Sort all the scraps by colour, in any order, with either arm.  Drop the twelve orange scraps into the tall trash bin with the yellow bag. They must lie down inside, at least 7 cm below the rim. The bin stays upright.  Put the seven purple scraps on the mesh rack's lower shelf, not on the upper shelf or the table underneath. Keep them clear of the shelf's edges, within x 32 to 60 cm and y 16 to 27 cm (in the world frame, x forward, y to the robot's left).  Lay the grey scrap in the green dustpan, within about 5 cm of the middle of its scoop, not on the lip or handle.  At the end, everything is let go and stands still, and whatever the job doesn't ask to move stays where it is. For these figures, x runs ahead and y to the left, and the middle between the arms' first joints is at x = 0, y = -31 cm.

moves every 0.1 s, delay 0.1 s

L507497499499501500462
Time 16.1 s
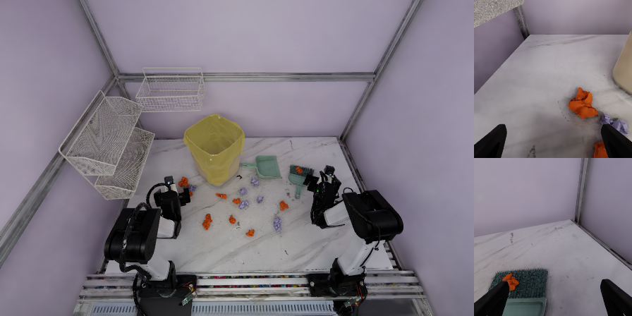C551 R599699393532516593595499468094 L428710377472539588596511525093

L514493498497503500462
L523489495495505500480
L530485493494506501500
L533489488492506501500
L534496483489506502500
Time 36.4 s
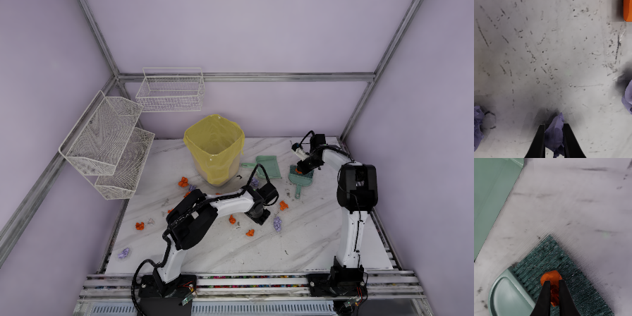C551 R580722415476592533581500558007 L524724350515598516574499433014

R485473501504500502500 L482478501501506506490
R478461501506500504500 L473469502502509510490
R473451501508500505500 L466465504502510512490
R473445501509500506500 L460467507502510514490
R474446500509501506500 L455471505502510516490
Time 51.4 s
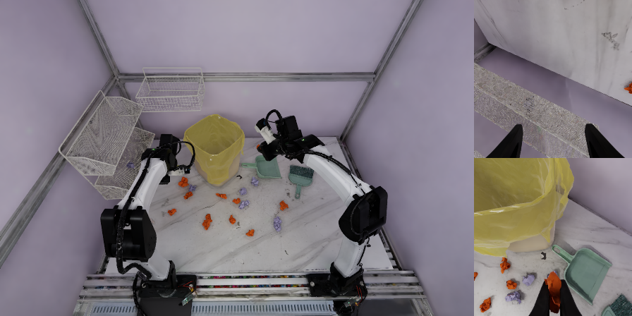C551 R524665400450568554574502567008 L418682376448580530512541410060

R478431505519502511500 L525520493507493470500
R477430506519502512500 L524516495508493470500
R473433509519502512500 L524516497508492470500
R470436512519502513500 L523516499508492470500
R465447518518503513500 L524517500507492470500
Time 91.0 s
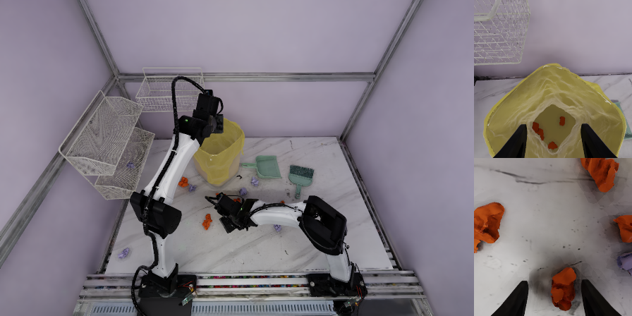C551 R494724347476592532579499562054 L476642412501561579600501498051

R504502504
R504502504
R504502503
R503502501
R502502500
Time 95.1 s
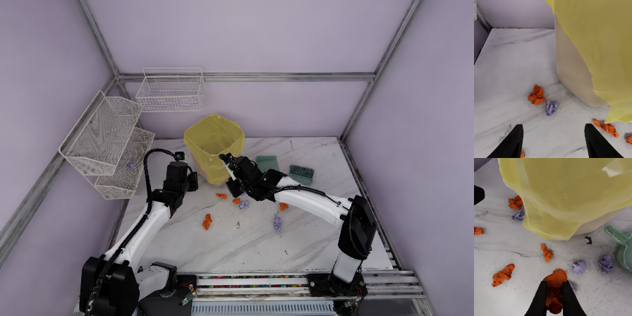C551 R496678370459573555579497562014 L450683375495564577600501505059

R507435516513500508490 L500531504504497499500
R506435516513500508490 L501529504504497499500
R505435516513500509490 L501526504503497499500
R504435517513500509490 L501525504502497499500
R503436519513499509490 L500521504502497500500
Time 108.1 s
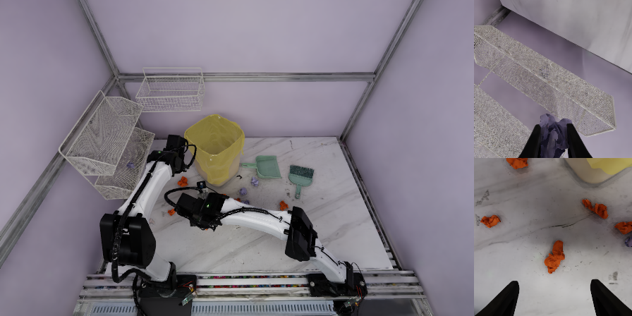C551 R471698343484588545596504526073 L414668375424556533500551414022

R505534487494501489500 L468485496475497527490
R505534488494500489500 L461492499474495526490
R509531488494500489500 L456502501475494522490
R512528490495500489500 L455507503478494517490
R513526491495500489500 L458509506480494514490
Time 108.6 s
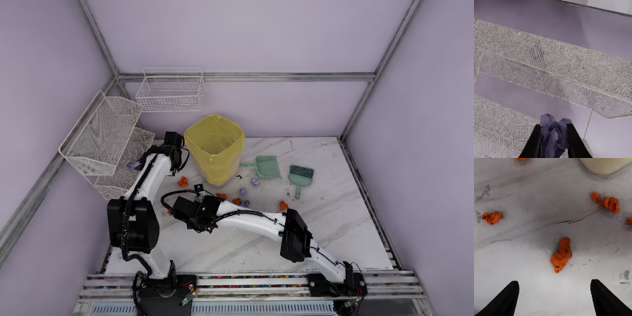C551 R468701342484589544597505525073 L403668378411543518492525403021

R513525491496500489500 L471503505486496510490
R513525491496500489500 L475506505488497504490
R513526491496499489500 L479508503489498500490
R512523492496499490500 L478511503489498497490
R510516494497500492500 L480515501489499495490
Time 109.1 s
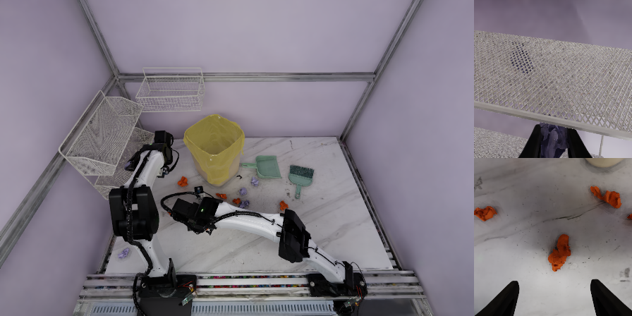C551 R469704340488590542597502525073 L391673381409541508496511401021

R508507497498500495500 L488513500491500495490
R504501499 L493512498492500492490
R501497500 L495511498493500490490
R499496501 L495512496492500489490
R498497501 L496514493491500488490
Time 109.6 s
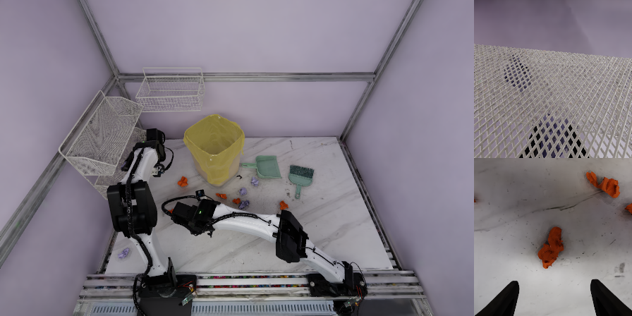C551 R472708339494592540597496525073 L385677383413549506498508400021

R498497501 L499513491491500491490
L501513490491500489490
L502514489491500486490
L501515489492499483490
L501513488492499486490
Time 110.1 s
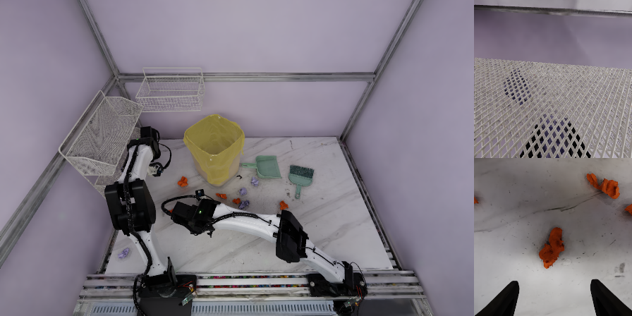C551 R472707339493591540597496525073 L384680384421560505498507400021

L503511488492499491490
L505509488492499495490
L505507489493499497490
L503505490494499498490
L503504491494499498490
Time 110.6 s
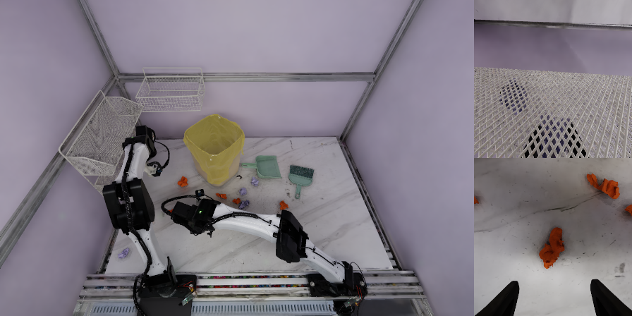C551 R472707339493591540597496525073 L384683383426567504499505400021

L502503492495499499490
L502502493496499499490
L501502494
L501501497
hold
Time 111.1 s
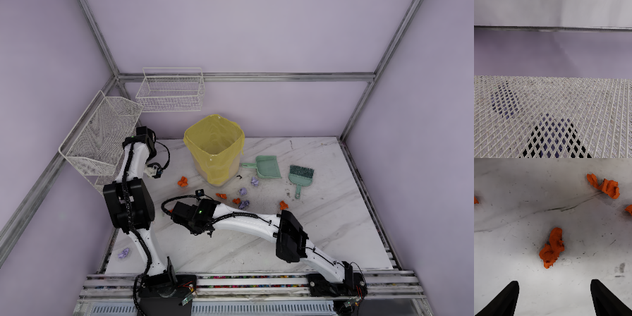C551 R472707339493591540597496525073 L385683381427569500500500400021

hold
hold
hold
R497513506500495500500 L499499501500501501519
R495524511500491500500 L499499501500501501519
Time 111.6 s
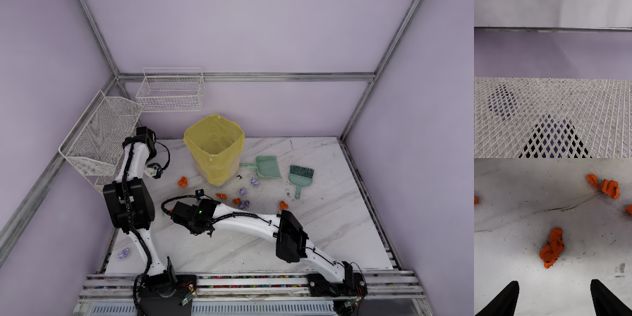C551 R471707339492591540597497525073 L385684380427569499501500400023

R496525510500490500500 L499499501500501501515
R497525512500493500500
R496519513501496501500
R495518512501497501500
R498523510
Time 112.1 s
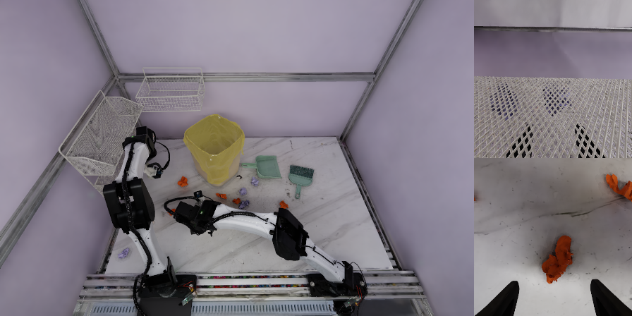C551 R469714342488591539595499532073 L385683381427569500500500400039

R501525507499498497500
R504527506499499496500
R505525505499499496500 L500500498
R505523505499499497500 L500500498
R505522505499499497500 L500500498
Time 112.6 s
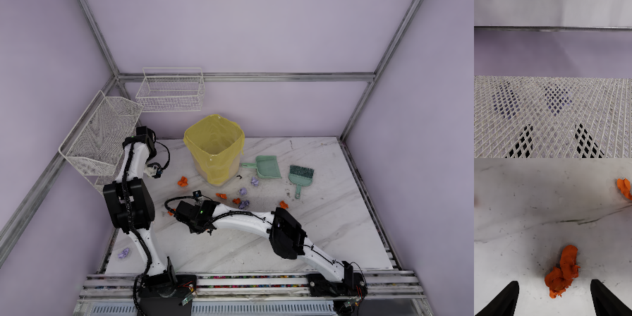C551 R467718345486591540594500533073 L385683381427569500500500400039

R505524505499499496500 L500500498
R505523504499499496500
R505521503499499496500
R505516502499499497500
R505513502499499497500
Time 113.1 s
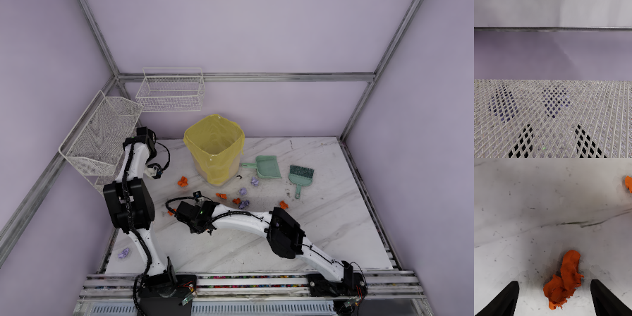C551 R467721346486591540594499534073 L384684381427568500500499400039

R506513502499500497500
R507513502499500497500
R506513501499500497500
R505510500499500497500
R502506499
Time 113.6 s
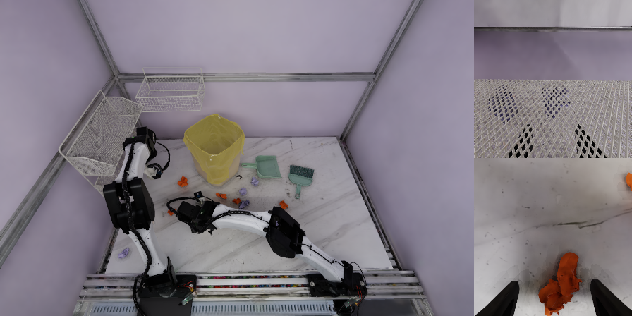C551 R468723346488591539594498534073 L384684380427568500500499400039

hold
R500498499
R500497499
R500497499
R500498499
R500497499
R500497500
R500497500
R499497500
R499497500
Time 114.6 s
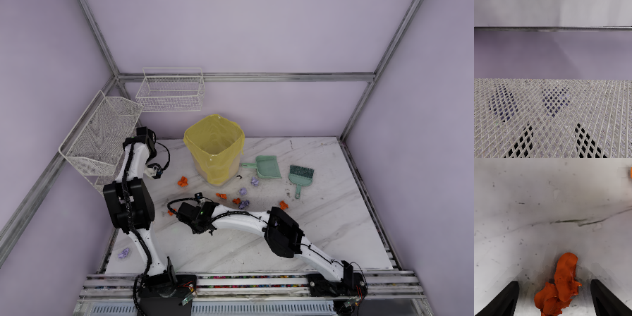C551 R469725346489592539594496534073 L384684380427568500500500400039

R498497500
R498497500
R498497501
R498497501
R498498501
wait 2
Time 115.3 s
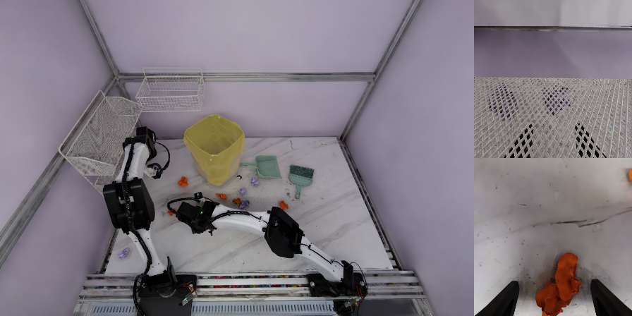C551 R468724346489591539594497534073 L384683380427568500500500400039

hold
R500501500500500500460 L505494498501500504538
R500501500500500500460 L510487497501501509538
R500501500500500500460 L514479496502502513520
R501501499500500500473 L517474497504502516500
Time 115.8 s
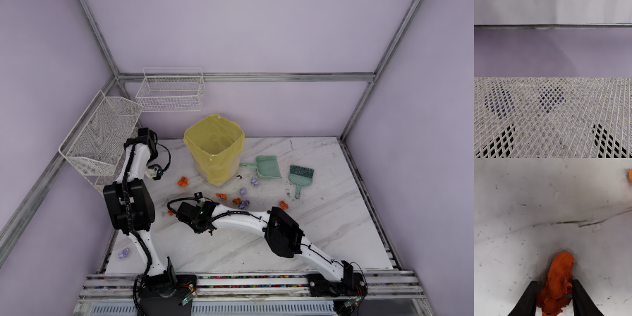C551 R468724346489591539594497534029 L386682379424565500499498400076

R501501499500500500483 L519469495505501518500
R501501498 L521466492506499520500
R505488503502499501500 L524466488509498517500
R509474509505498502500 L526467483510497514500
R513460512507497503500 L524474477513495505500
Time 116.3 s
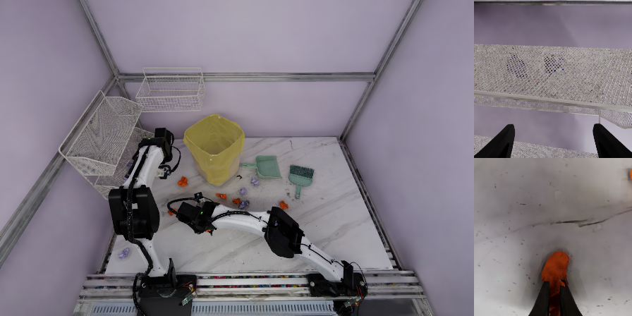C551 R469725346489592539594496534009 L396671378413549507495505400076

R514446516509497505500 L522480475516494497500
R514438520512497507500 L517492477517493489500
R515438521513497506500 L515501481517493484500
R516443520513497505500 L516512488517493479500
R515446519513497505500 L518519493516493477500
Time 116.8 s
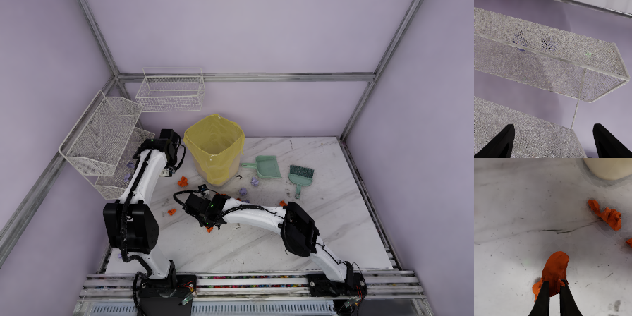C551 R474710350483588544592498539009 L403663370415551512502527404076

R517448519513497505500 L520523498516492477500
R517447519513497505500 L520524501517491477500
R516445520513497506500 L521524504518489478500
R516444521514497506500 L521524507519488478500
R517446520514497506500 L522523511520486479500
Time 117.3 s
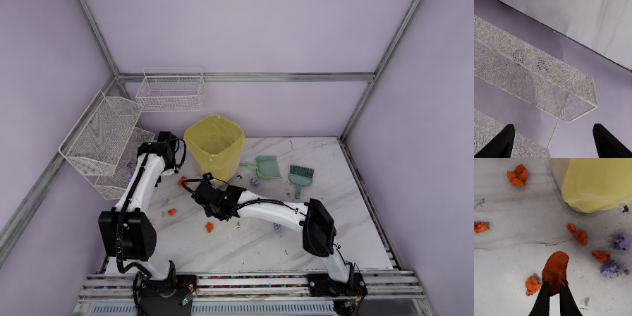C551 R479693355476582552590499543009 L409669367426566515519543412076

R517447520513498506500 L522523513521486479500
R517447520513498506500 L522523514521486479500
R518447520513498506500 L522523514521486479500
R519447520513497506500 L522520514522486478500
R519447520513497507500 L522519514522486478500
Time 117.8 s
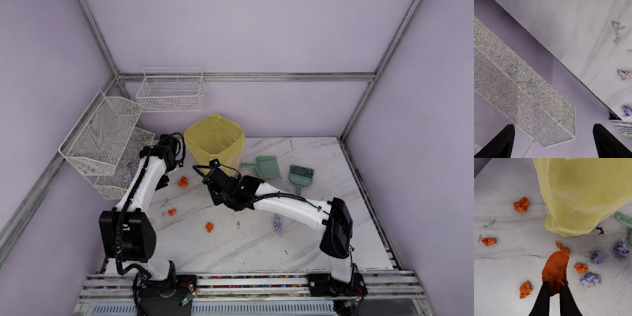C551 R485677361470574559588499547009 L414677369438576519543554428076

R518446521513497507500 L522518514522487477500
R516447520513496508500 L522518515522487477500
R512447520513495508500 L522518516522487476500
R509446520513494509500 L522518518523487476500
R506445522514494509500 L522519520523487476500
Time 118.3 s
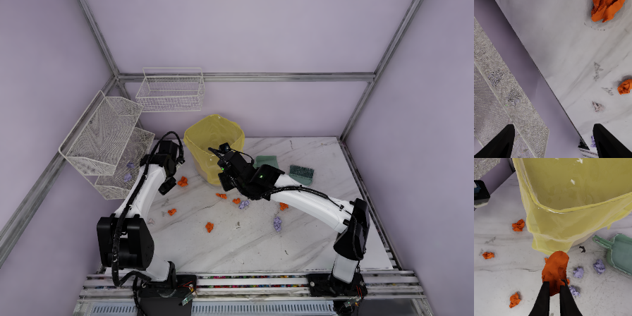C551 R492662369464565567587497549009 L420684370451583528565556449076

R503441524515494510500 L522518522522487476500
R499437528516494512500 L521518524522486476500
R497434530517493513500 L521517525523485477500
R492440533517493513500 L521518525523485477500
R488448536516493512500 L521516526523485476500
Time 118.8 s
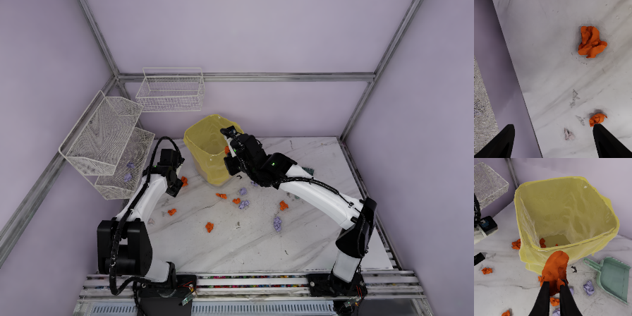C551 R495648379457554572585497553009 L425694372464585539584548473076

R482462540515493511500 L522514528523485476500
R478475543514492510500 L522512529523486476500
R476485545513492510500 L522511528522486477500
R475485545513492510500 L523511528522487477500
R475483542514493511500 L523509527521488477500
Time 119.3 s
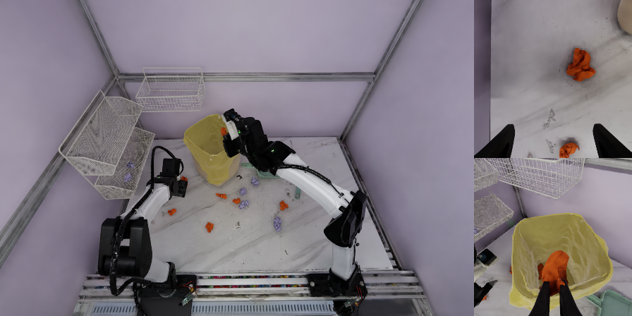C551 R490642395448542574581498558009 L430703375474583549595531499076

R477481536514493511500 L521508526519490479500
R481481528513494510500 L519506525516492482500
R485480524512495510500 L517504523514494485500
R487480520511496509500 L515505520511496487500
R490480518510496509500 L514505516509498489500
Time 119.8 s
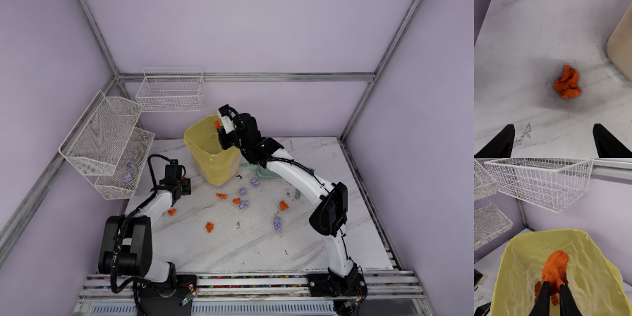C551 R484645407442534574578498562009 L434707379480578560598513516076

R491481516509497508500 L512504515507499491500
R492482514508497507500 L512504514506500493500
R493483513508497507500 L511504513506500493500
R494484512508497506500 L511506511505500493500
R495484510508498506500 L510505511504501494500
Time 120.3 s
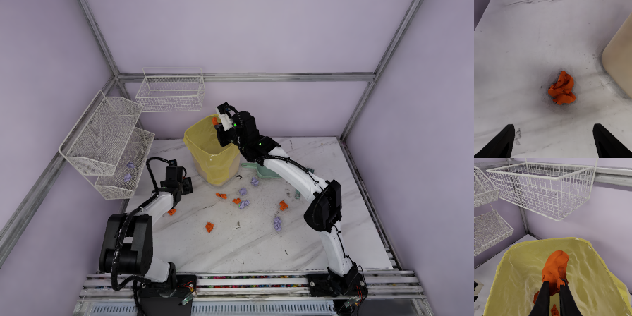C551 R481645411439529573577499564009 L435708381482575564598506521077

R495484510507499506500 L510504511504501495500
R495483509507499506500 L510503511503502496500
R496483508507499506500 L509503510503502497500
R497483506507499505500 L509503509502503497500
R498483505506499505500 L509503509502503497500
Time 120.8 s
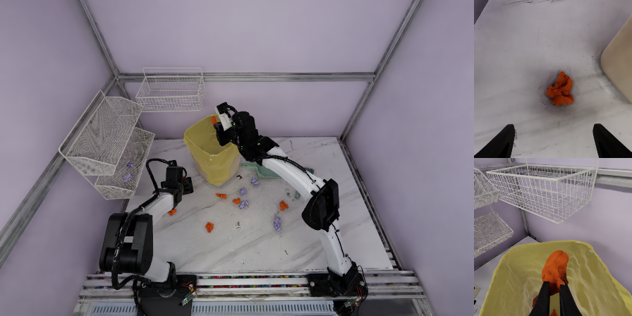C551 R480645413438527573576499565009 L436708381483574565597503522077

R498484505506499505500 L507502507502502498500
R498485505506499505500 L505500506502502498500
R499486505505499504500 L503498504
R499490503504499503500 L501498502
R499494502
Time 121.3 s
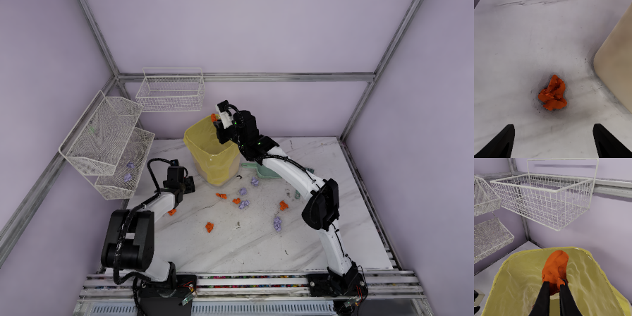C551 R480642414436522574576499565009 L438709383486574566598500520077

R499497500
hold
hold
R500502500
R500502500
R500502500
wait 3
R500501499499500500540 L495511509500503501500
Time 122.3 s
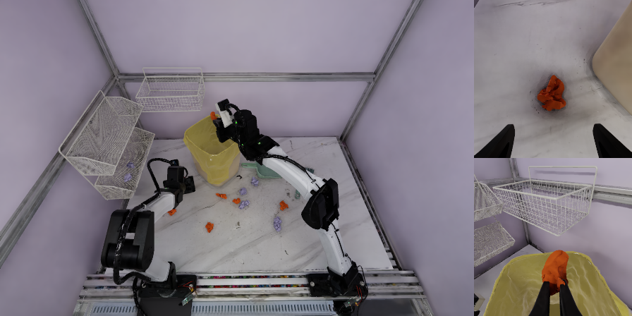C551 R480641414436520574575499566008 L438709384487573567598500520077

R500501499499501500540 L492520517500507500500
R500501500499501500537 L493519517500507500500
R500501500499501500515 L495514521502506500500
R500502499499500499508 L500505526505505500500
R500503499 L500504528506504500500
